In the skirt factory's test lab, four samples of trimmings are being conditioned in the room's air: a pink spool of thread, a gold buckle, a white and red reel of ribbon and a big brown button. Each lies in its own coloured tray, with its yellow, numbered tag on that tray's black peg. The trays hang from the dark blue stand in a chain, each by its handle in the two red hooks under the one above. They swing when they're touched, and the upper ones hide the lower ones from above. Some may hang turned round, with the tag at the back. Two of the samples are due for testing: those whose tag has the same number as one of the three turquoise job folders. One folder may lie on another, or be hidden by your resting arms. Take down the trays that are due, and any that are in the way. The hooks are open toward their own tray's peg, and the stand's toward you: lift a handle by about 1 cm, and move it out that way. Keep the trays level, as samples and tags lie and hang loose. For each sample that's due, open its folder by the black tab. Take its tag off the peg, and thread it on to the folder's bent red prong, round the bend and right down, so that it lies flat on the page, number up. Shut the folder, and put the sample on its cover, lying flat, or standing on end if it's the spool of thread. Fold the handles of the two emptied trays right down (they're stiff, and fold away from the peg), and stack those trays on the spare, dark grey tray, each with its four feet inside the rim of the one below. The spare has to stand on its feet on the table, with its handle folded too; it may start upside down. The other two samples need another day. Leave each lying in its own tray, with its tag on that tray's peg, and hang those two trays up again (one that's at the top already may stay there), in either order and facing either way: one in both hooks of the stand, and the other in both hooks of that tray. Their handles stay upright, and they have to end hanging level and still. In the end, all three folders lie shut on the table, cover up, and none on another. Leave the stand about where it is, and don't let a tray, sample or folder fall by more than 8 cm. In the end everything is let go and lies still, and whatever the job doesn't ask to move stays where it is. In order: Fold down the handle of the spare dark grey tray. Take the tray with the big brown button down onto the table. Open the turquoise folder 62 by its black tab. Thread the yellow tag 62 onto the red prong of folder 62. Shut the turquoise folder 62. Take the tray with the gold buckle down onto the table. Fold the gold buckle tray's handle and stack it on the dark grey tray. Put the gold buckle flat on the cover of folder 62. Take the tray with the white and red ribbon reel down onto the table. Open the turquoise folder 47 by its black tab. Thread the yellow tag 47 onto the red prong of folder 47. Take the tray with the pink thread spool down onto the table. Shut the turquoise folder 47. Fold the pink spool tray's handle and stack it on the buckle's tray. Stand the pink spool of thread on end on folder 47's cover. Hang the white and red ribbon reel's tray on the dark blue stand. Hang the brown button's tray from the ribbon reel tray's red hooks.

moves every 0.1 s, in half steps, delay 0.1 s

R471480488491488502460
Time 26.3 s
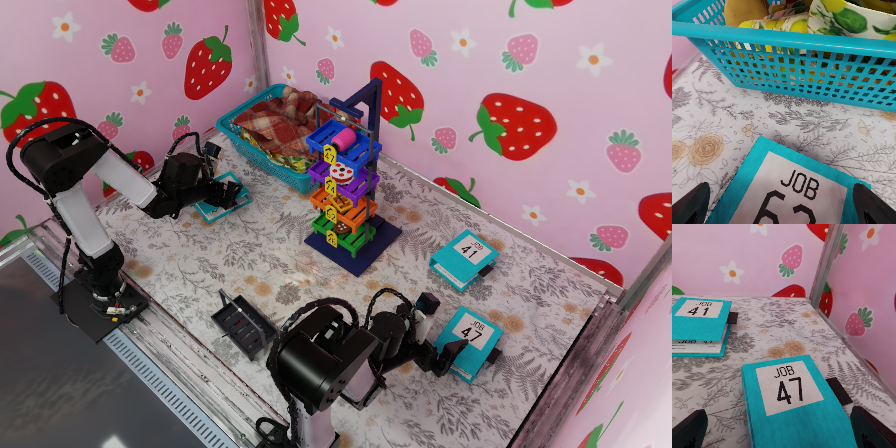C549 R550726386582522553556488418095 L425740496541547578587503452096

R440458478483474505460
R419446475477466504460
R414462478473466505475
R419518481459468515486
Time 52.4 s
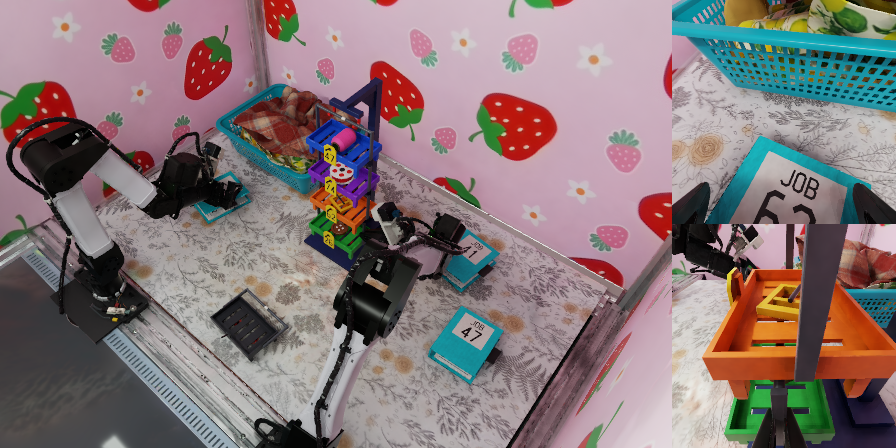C549 R510722440424521561563503578007 L425740496541547578587503451096

R497496500
R497496500
R499496499
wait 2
R495500494
R491504490
R491514490
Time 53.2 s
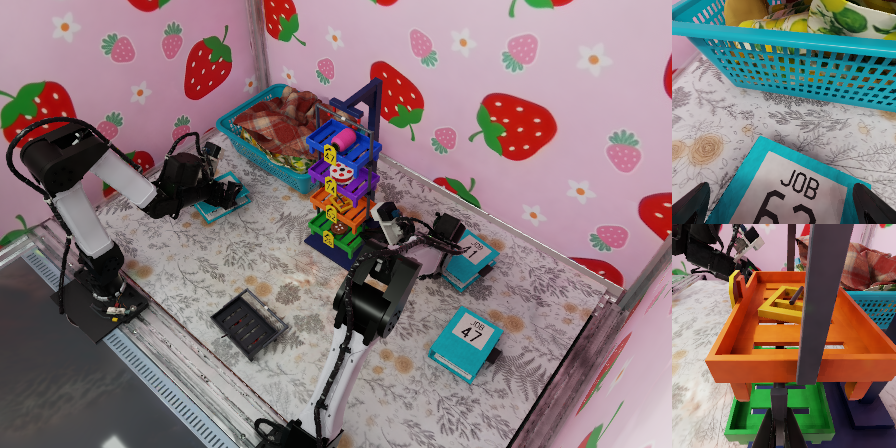C549 R510721439424521561563503578007 L425740496541547578587503451096

R495520494
R499524499
R499520499
R500524500
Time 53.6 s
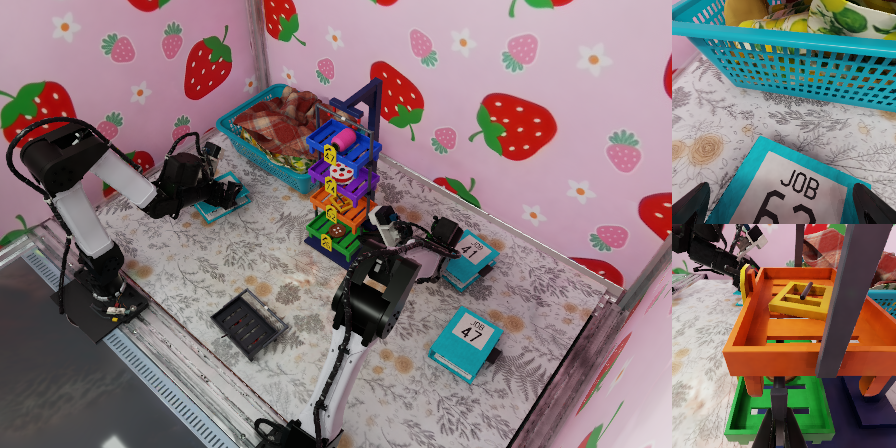C549 R509723438424521561563502578007 L425740496541547578587503451096

R500528500
R500532500
R499536499
R499536499496500504493
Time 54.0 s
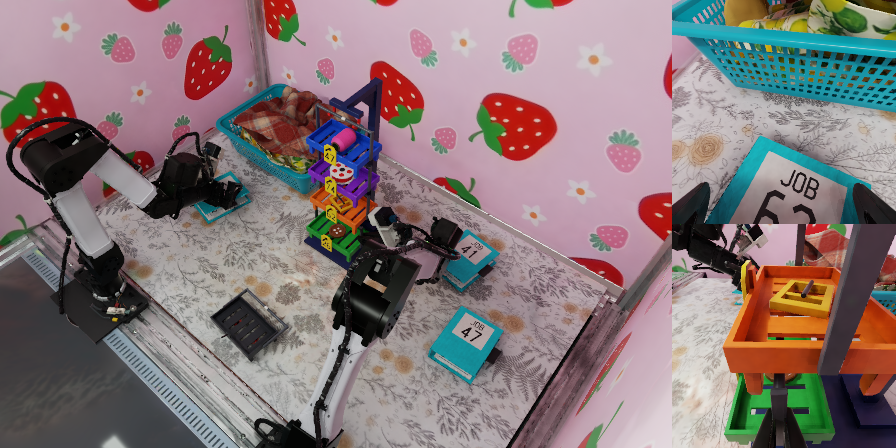C549 R509723438424520561563500578007 L425740496541547578587503451096

R500534500496500504493
R500532500494502505493
R499532499494502505493
R499532499494500505493
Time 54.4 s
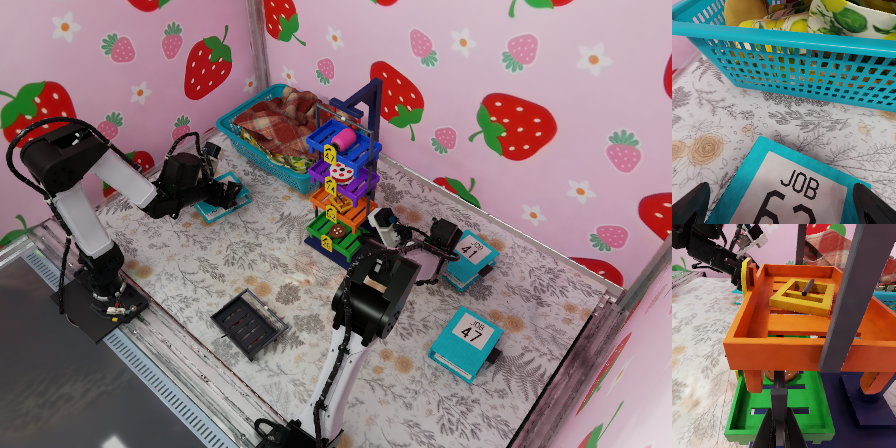C549 R509724438424520562563500578007 L425740496541547578587503451096

R500526500496500504493
R501524501
R501522501
R501516501
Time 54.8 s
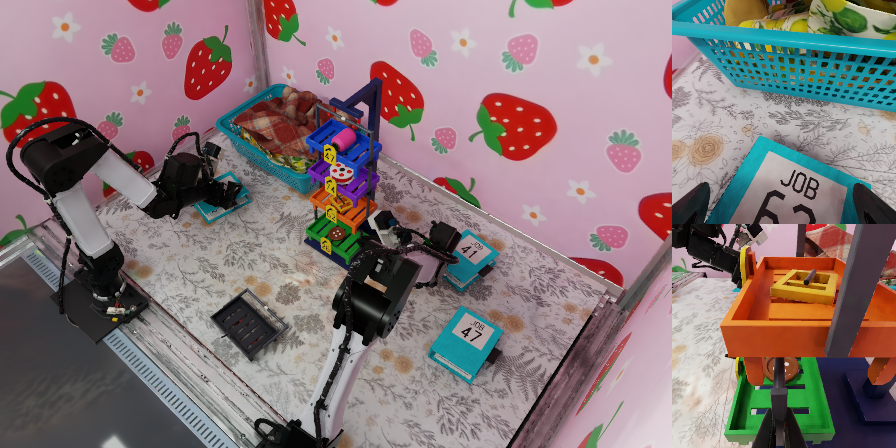C549 R509726438424520561563502578007 L425740496541547578587503451096

R501506501
hold
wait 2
R484498476
R468500451
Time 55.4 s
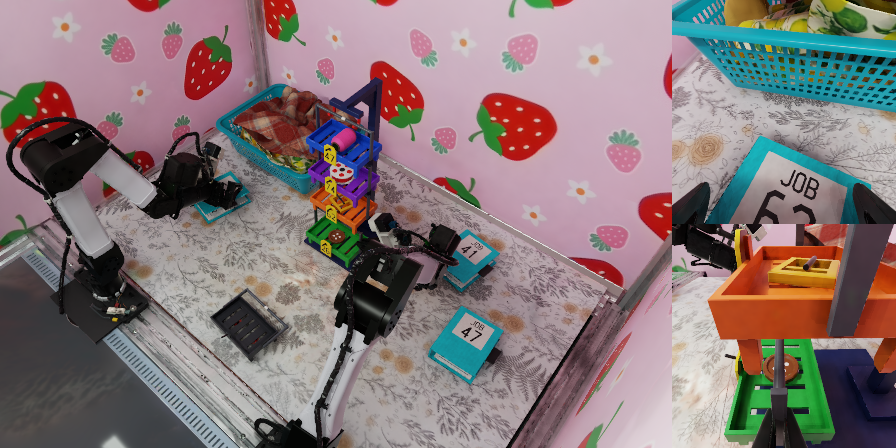C549 R509728438423520561563503578007 L425740496541547578587503451096

R464498447
R462478442
R462470442507500493493
R466474450507500493493
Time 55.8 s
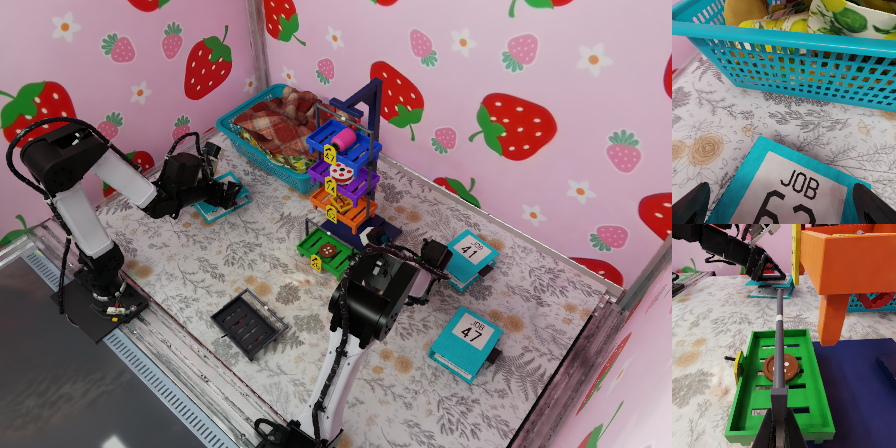C549 R502730428423520560563507578007 L425740496541547578587503451096

R469474444506504492493
R470474439506508492493
R473476439505510493493
R488466438506522492493
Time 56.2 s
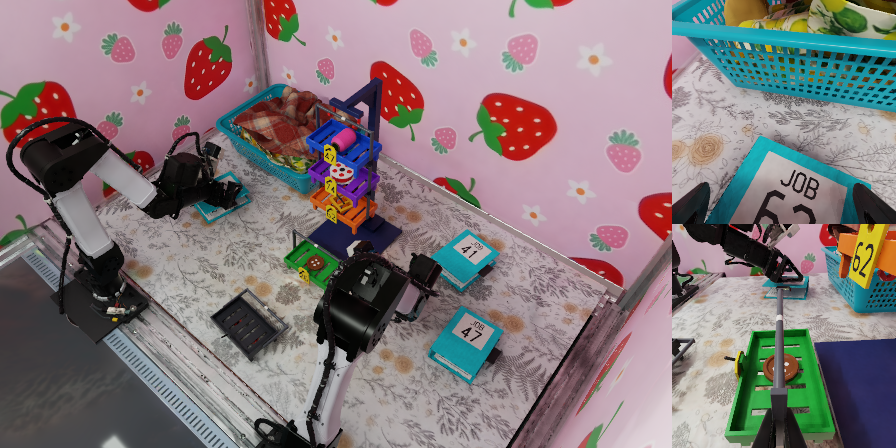C549 R495728417423519561563508577007 L425740496541547578587503451096

R502464436508532491493
R509466441505534490493
R524462449505542488493
R530464449504550489493
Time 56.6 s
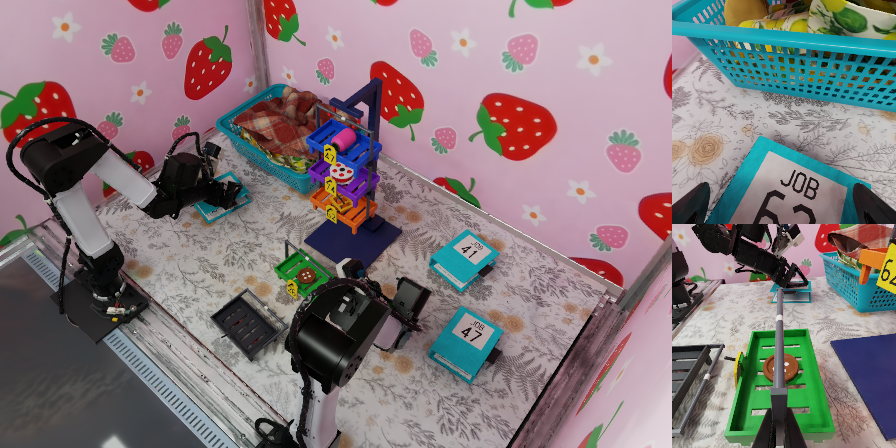C549 R492724407430518569571507570007 L425740496541547578587503451096

R526478461501542492493
R533478465501544492493
R540480467501550489493
R545486457498558491493
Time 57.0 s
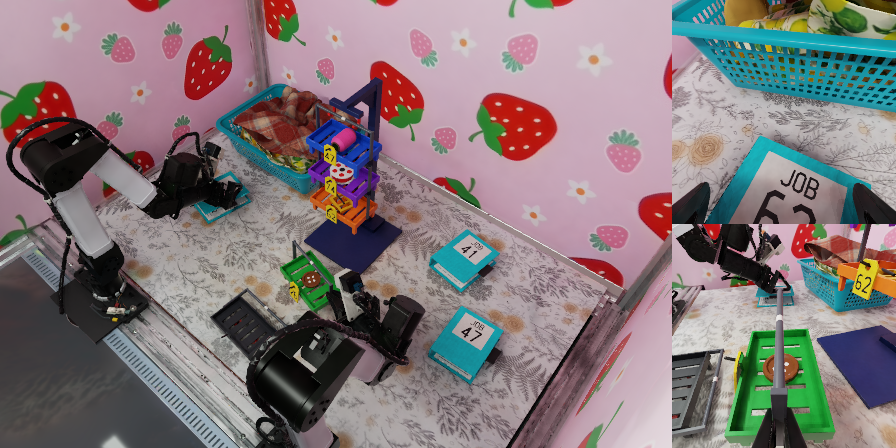C549 R493720397445518581583506555007 L425740496541547578587503451096

R548484460501562492493
R558490472499564493493
R564498478498566494493
R571502490498566494493
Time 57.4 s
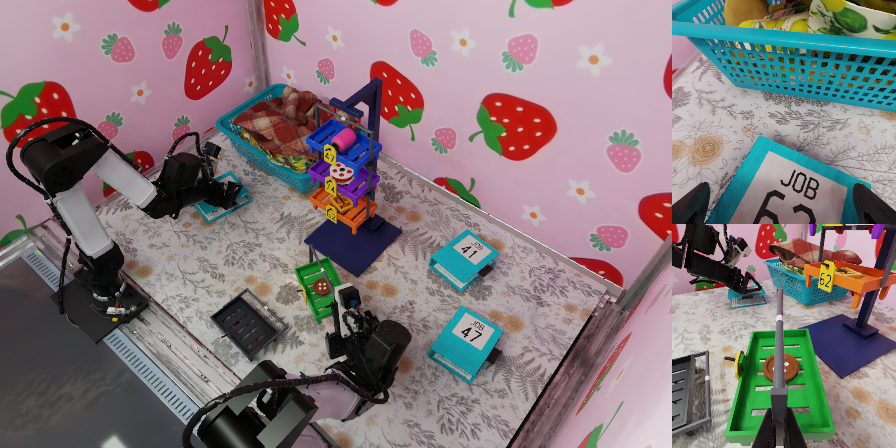C549 R495717391466519592594505534007 L425740496541547578587503451096

R577504499500568494493
R583510509500570494493
R586508515503572492493
R590502530506572489493
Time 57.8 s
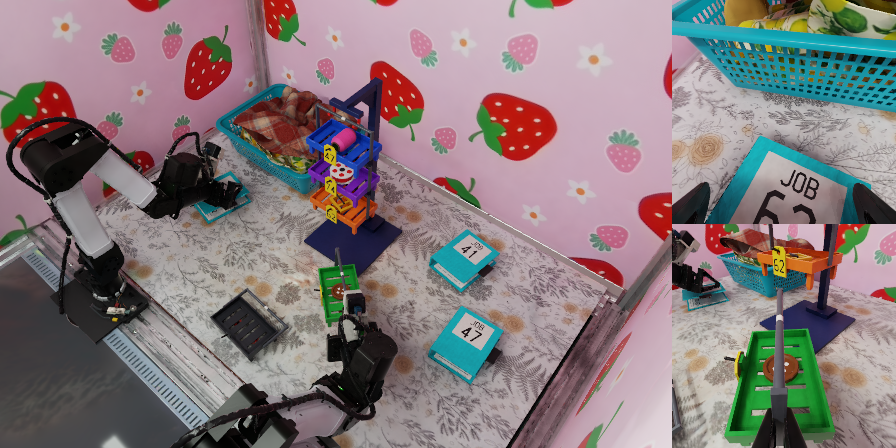C549 R501722391489524596599508510007 L425740496541547578587503451096

R598498536509576486493
R606490548514578482493
R613482555518580478493
R612464561524578476493
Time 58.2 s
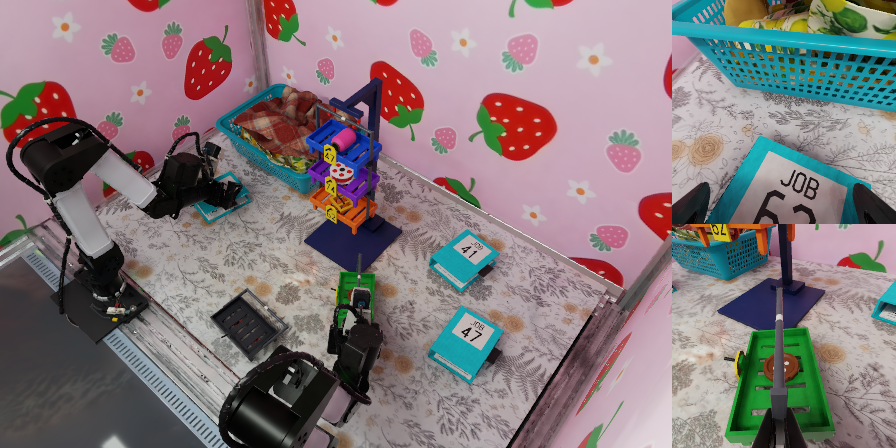C549 R506730398506531595599510490007 L425740496541547578587503451096

R613464555523574477493
R605468540521570481493
R605466525517566483493
R598474514514562485493
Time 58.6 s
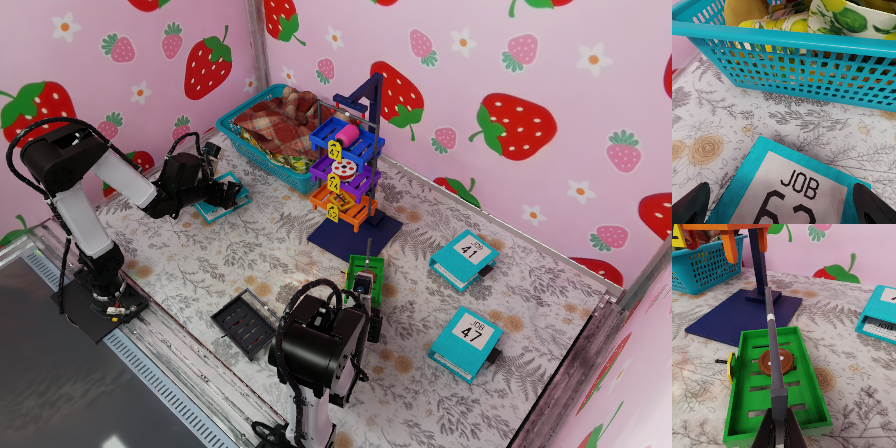C549 R510732408521527594597506476008 L425740496541547578587503451096

R593480506512558487493
R589484504511556488493
R586484501509552489493
R578488492506548489493
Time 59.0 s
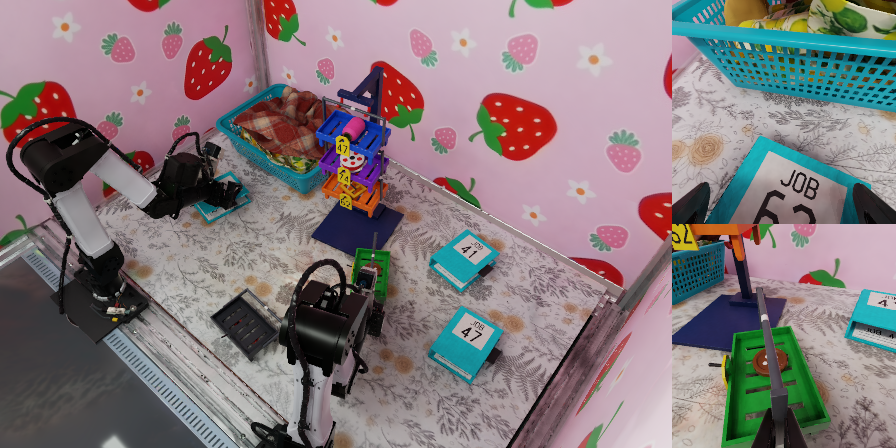C549 R513733412529524593595505469008 L425740496541547578587503451096

R573494486506544489493
R569498484506542489493
R569502484505542490493
R566502484502540490493
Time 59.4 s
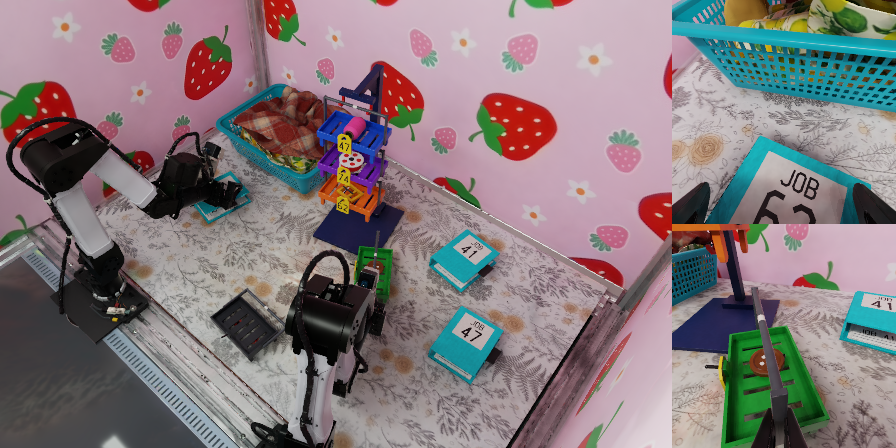C549 R514734413532521592594505466008 L425740496541547578587503451096

R565502483501538492493
R562502483499538493493
R561502481498538494493
R561502481498538494493
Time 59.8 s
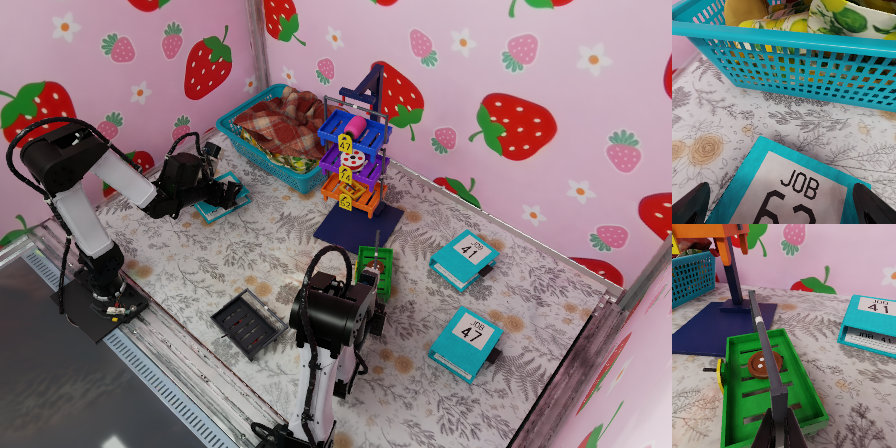C549 R515734413533519592594505465008 L425740496541547578587503451096

R561502481498538494493
R561502481498536494493
R561502481498536494493
R561502481498536494493
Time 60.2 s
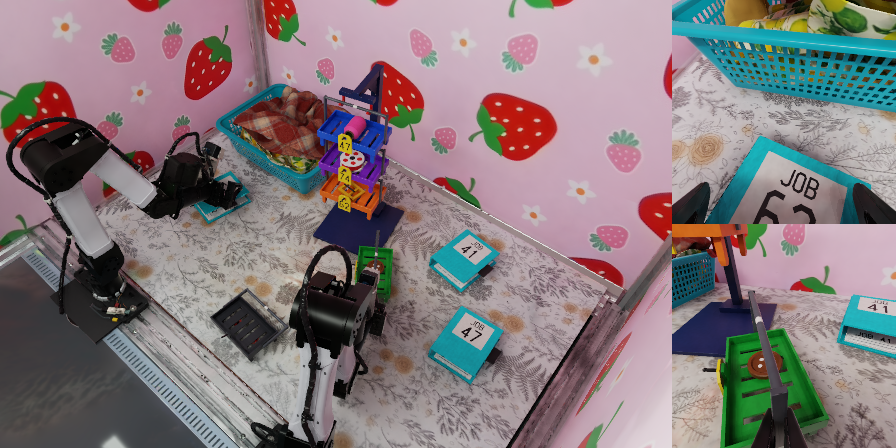C549 R515734413533519592594505465008 L425740496541547578587503451096

R561502481498536494493
R561502481498536494493
R561502481498536494493
R561502481498536494493
R561502481498536494493
R561502481498536494493
R561502481498536494493
R542502484497528497493
R526500487497518497493
R510500491499510499493
R496500493500502500493
R498490486
R500480482500508500493
R503470476500512500493
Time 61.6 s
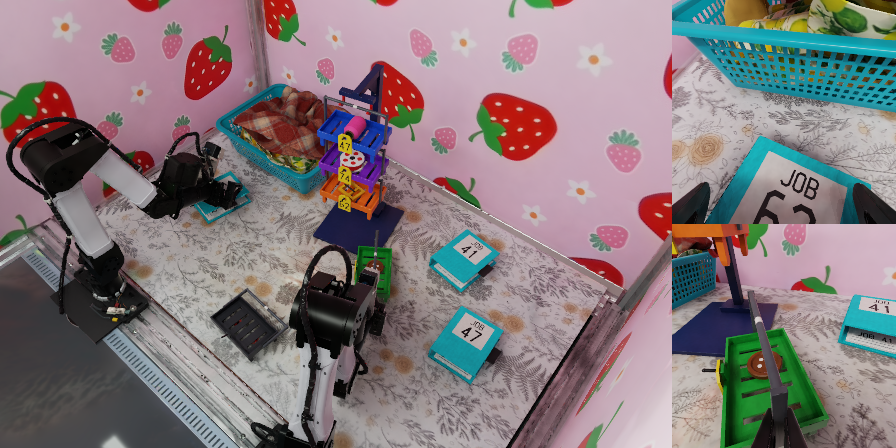C549 R514734413533520592594505466008 L425740496541547578587503451096

R509462474500518497493
R531464478502524496493
R546468483505528493493
R556472485506532492493
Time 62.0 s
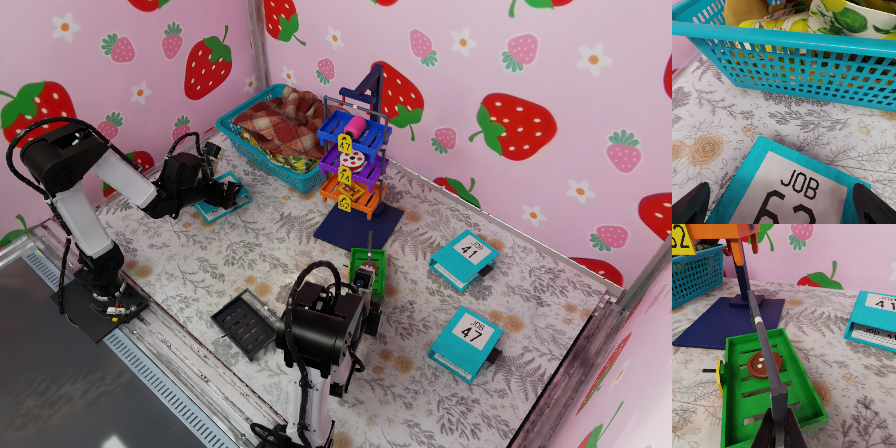C549 R512732412531524592594506467008 L425740496541547578587503451096

R552470489508530491493
R556470488508530491493
R557470486508530491493
R560470487508532491493
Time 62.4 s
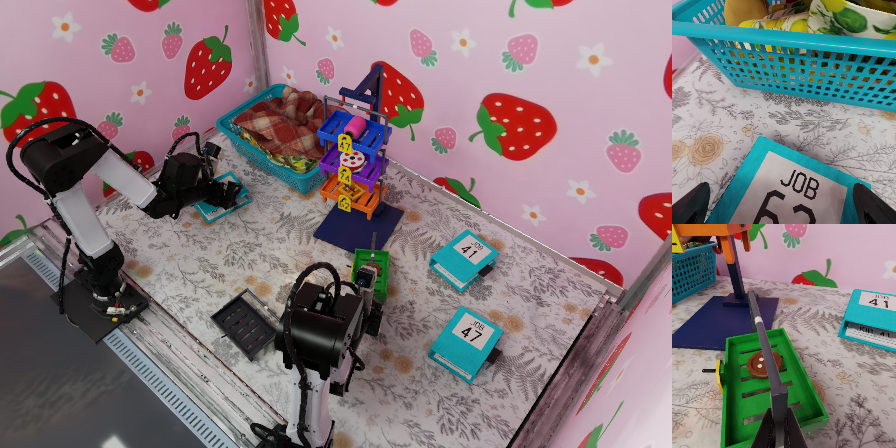C549 R513732412533525591593505464008 L425740496541547578587503451096

R562468488506532489493
R560468489508532488493
R555470486508530488493
R548470487509528489493
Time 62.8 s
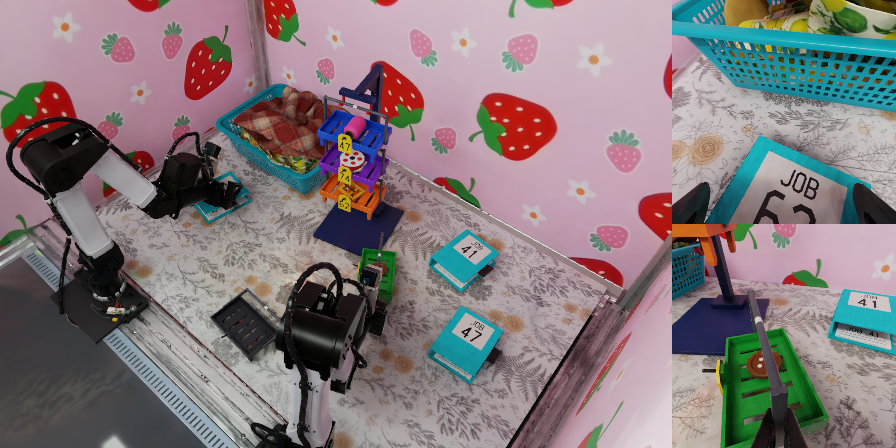C549 R516732412537525589592504460008 L425740496541547578587503451096

R543470488509524489493
R542470487509524489493
R540470488509524489493
R540470488509524489493
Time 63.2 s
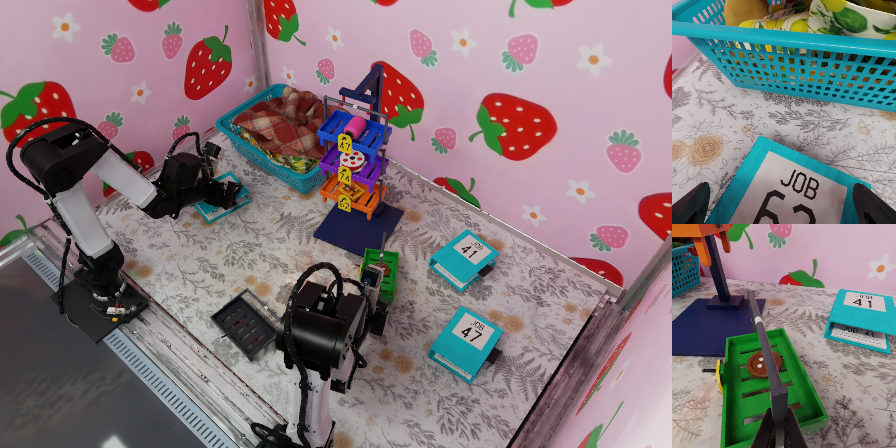C549 R517732412539525588591504458008 L425740496541547578587503451096

R536470489508520491493
R533470492508518491493
R530472492509518492493
R530472492509518492493
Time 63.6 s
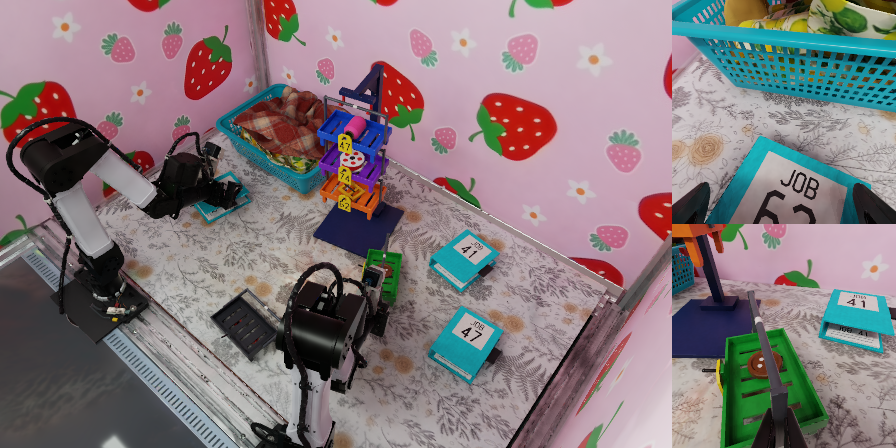C549 R518732412541525588590503457008 L425740496541547578587503451096

R530472492509516492493
R524474494507514493493
R513478499507506496493
R485492508503494500493
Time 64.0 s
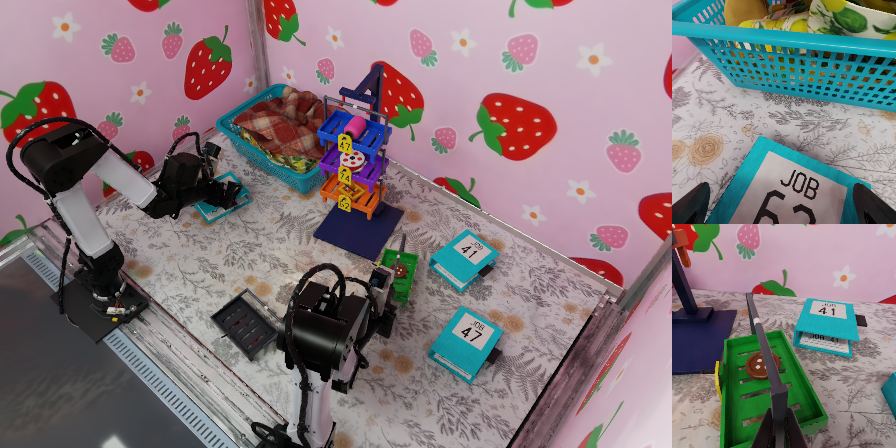C549 R525728409554519582584501445008 L425740496541547578587503451096

R477506510500488503493
R475512508497488503493
R478512509496488504493
R483512505496490504493
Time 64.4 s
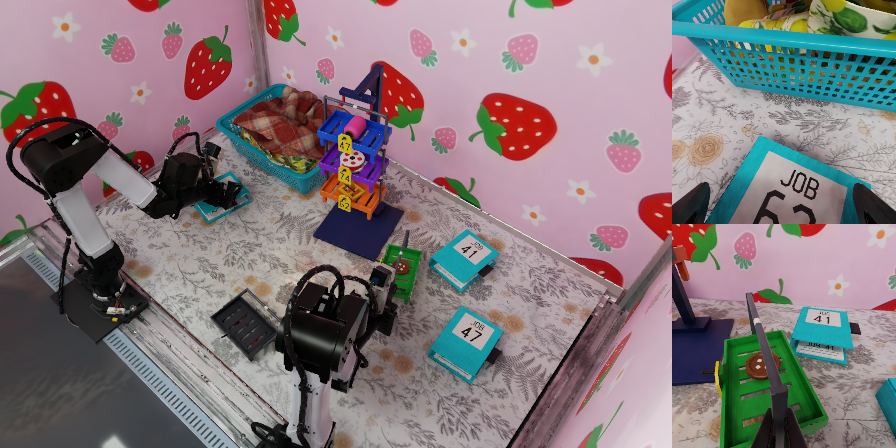C549 R524727410552518583585501447008 L425740496541547578587503451096

R489512502496494504493
R492512499496496501493
R496512498
R499512496
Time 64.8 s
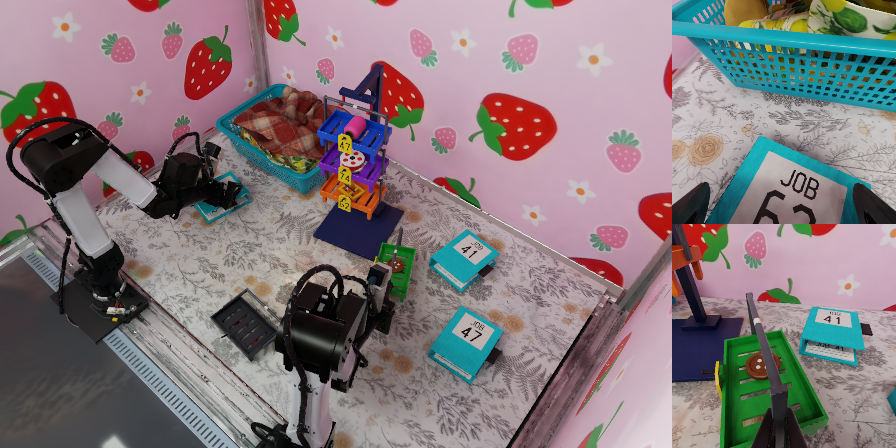C549 R523727411549518585586502450008 L425740496541547578587503451096

R500510494
R502510496
R502510496
R502510496
R502508496
R500506497
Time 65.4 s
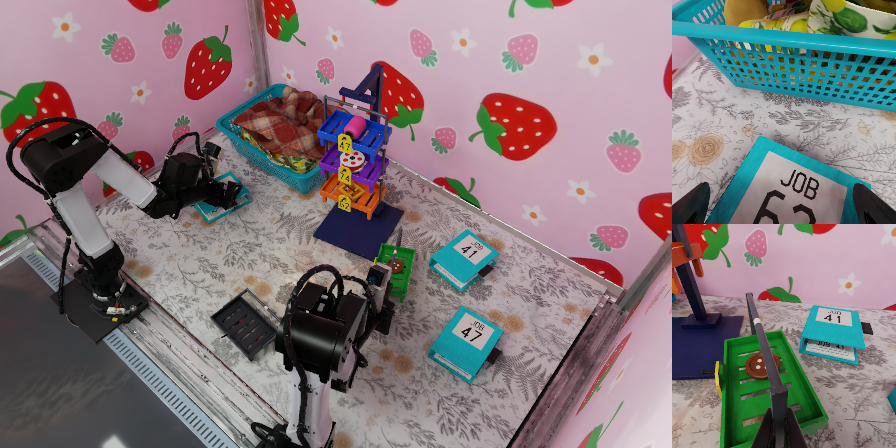C549 R522727411549519585586501450008 L425740496541547578587503451096

R501506499
R501504499
hold
hold
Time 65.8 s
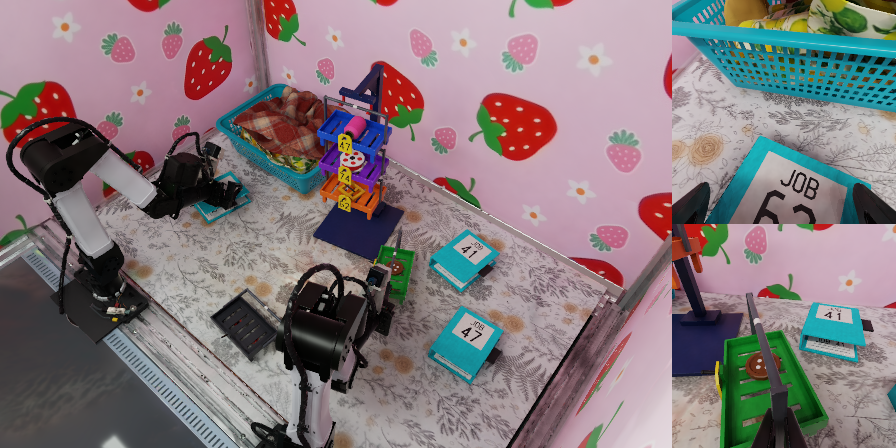C549 R522728410549520585586501450008 L425740496541547578587503451096

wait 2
R500500500501504501493
R501500501501508501493
R503500500501512501493
R501500501501514501493
R504498502503518500493
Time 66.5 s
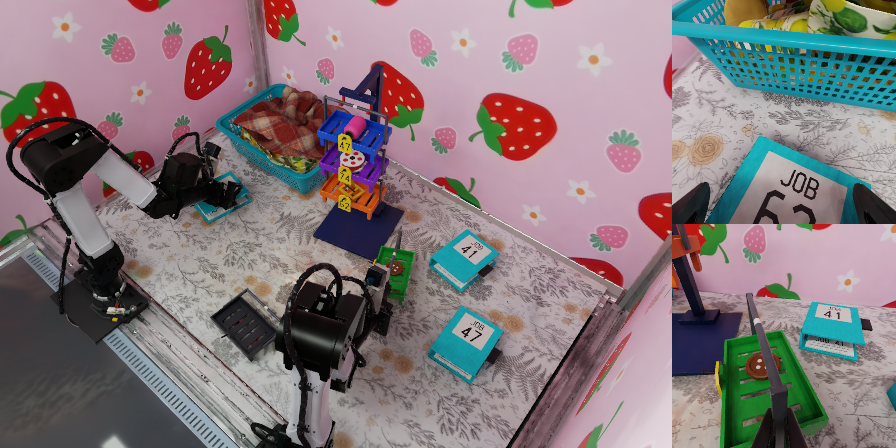C549 R522729410550520584586500448008 L425740496541547578587503451096

R507498502504518502493
R510494502504520502493
R514488504507522502493
R514486507508522501493
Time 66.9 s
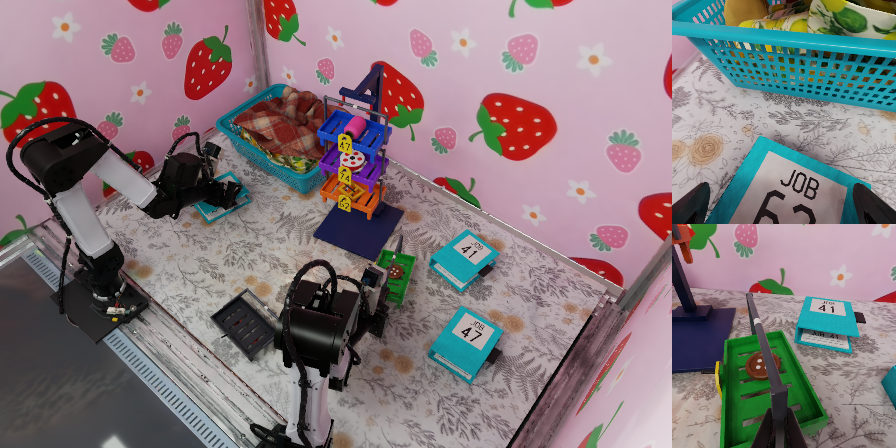C549 R521730410555521581583499444008 L425740496541547578587503451096

R512486508508522501493
R510490505508522501493
R511490504508520501493
R511490504508520501493
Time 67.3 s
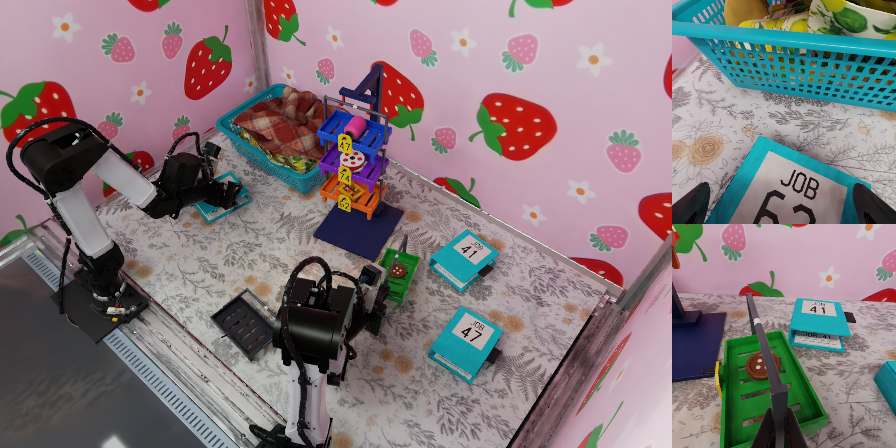C549 R521730411562520576578499437008 L425740496541547578587503451096

R512486505508520501493
R510486505508518501493
R508490506508516501493
R508498503506514500493
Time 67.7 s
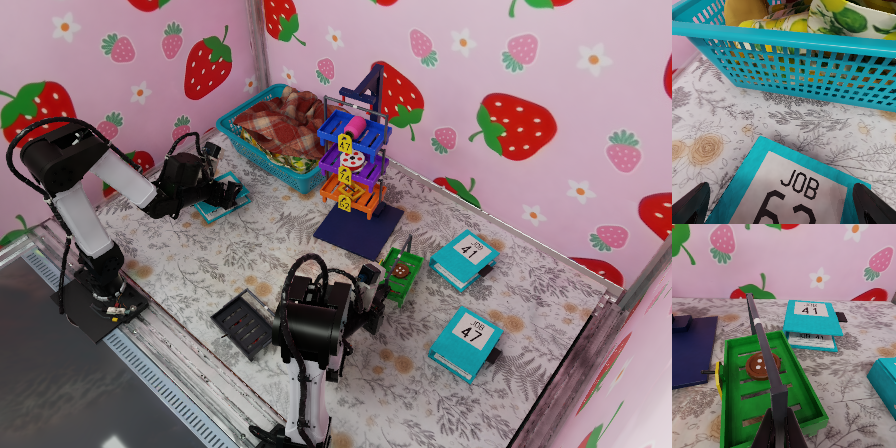C549 R522729411566519573574499433008 L425740496541547578587503451096

R507500505506512500493
R507496505508510501493
R507492507511510501493
R505490509511508501493
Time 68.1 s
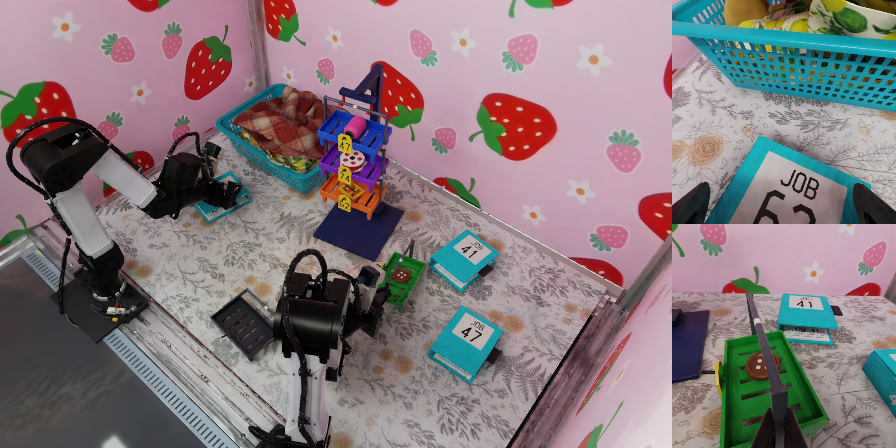C549 R522732410568520570572498431008 L425740496541547578587503451096

R504492507511508501493
R504494507508506501493
R504496507508506501493
R505498506508504501493
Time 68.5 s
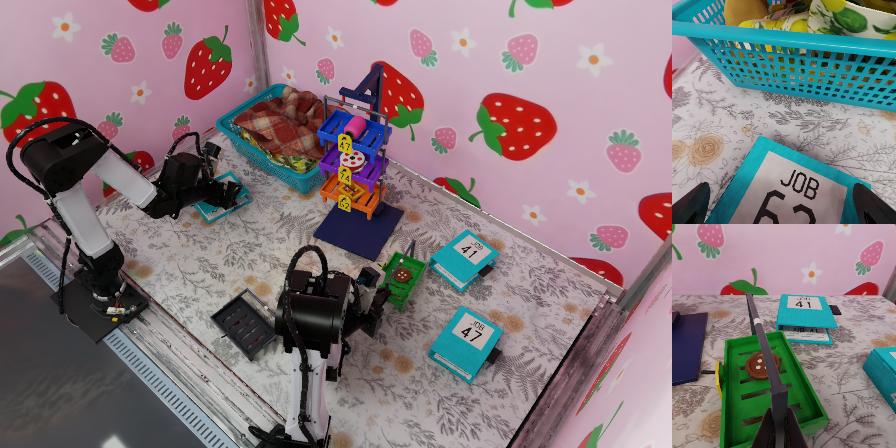C549 R522732411569519570571499430008 L425740496541547578587503451096

R504502504506504500493
R504504504506504500493
R504506504504504502493
R504508504
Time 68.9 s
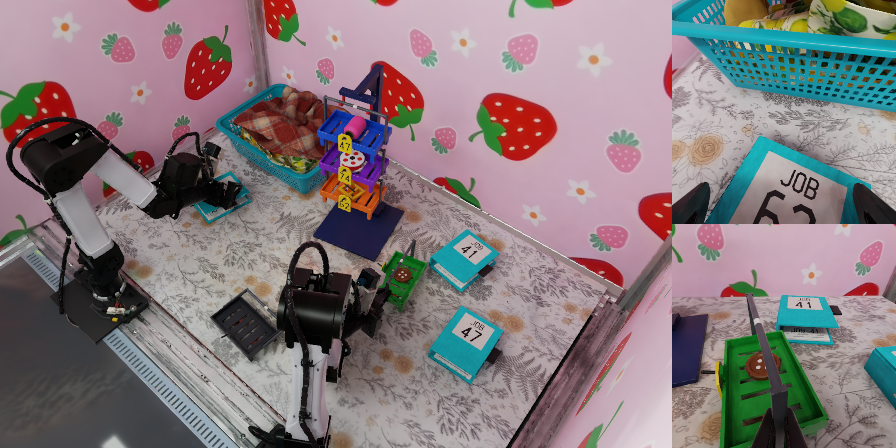C549 R522733411569518570571500429008 L425740496541547578587503451096

R504510504
R503508503
R503508503
R503506503
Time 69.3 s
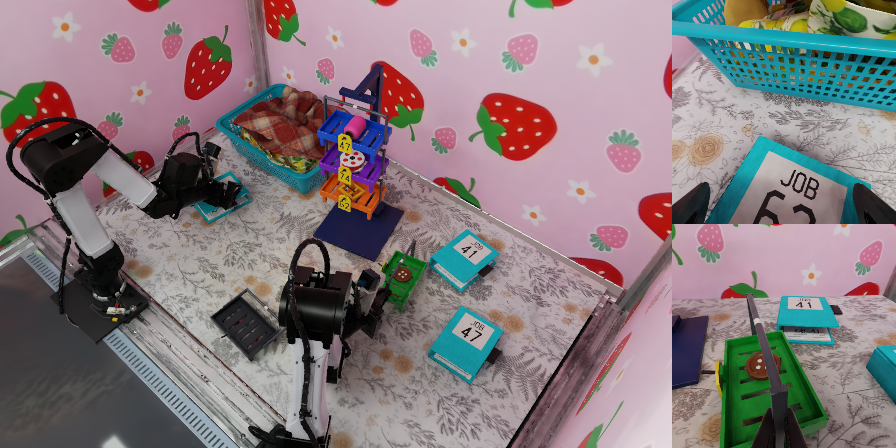C549 R523733411570517570571502429008 L425740496541547578587503451096

R503506503
R503506503
R503506503
R503506500
R501506499
R501506499
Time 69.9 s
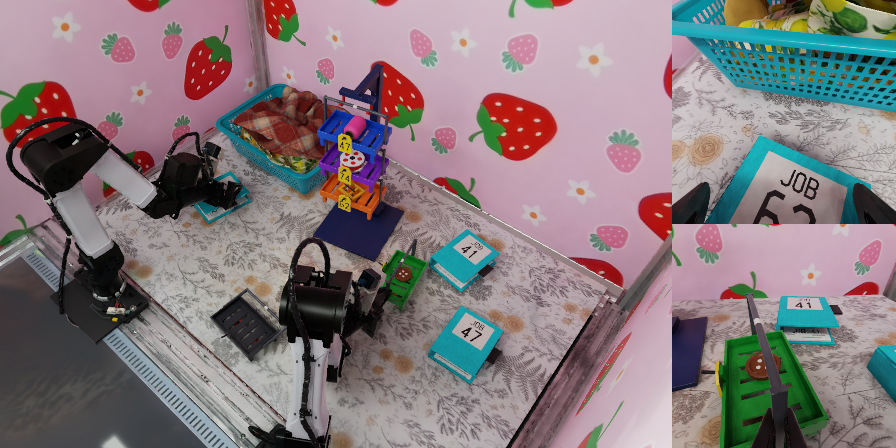C549 R523734411570517569570502429008 L425740496541547578587503451096

R501504499
R499504499
R499504499
R499504499
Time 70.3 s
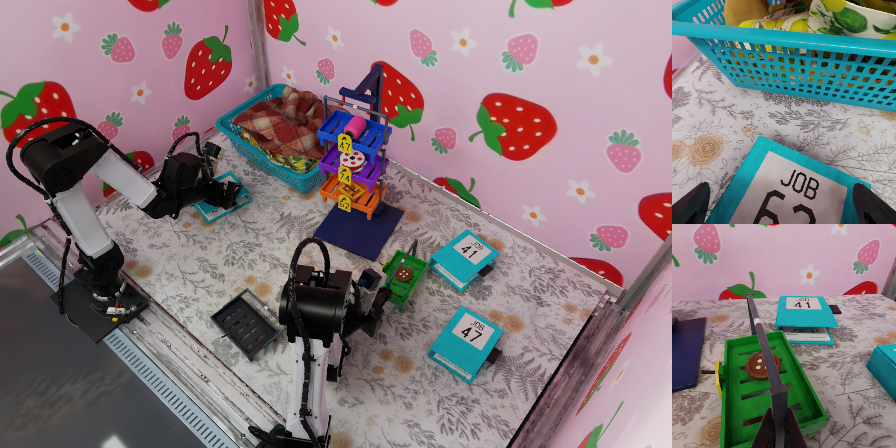C549 R523734411571516569569503428008 L425740496541547578587503451096

R499504499
R499504499
R499504499
R499504499
R499504499
R499504499
R499504499
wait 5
R500504500499500499523 L505486488505506514460
R500504500499500499523 L510470475511510528460
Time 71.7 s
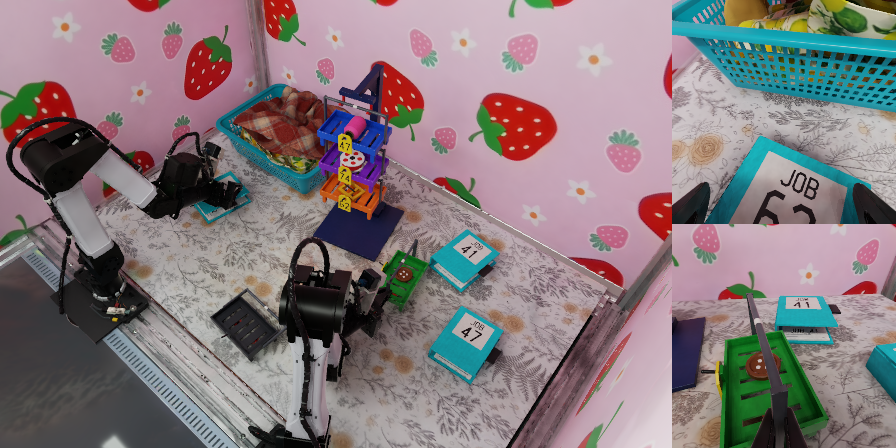C549 R523734411571517569569502428012 L425740495541548578587504451077

R500502500500500500517 L514460464516514539460
R503494500 L515456460519516545472
R495472494 L510470457518514551482
R485454486 L504484451517512555495
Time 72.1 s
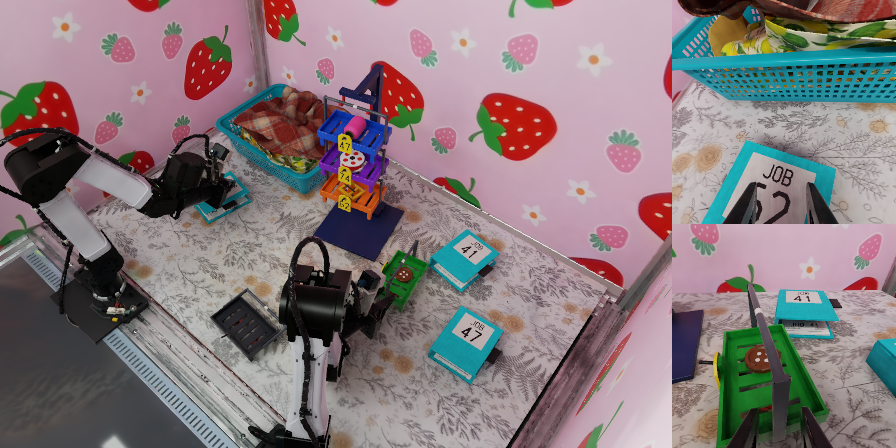C549 R523736411571519568569500428029 L430733488542548577579522443030

R479438479 L503494449518512556500
R479428479507502499500 L502496451519512555500
R490456482 L501498453521510554500
R498486486 L501498456522510552500
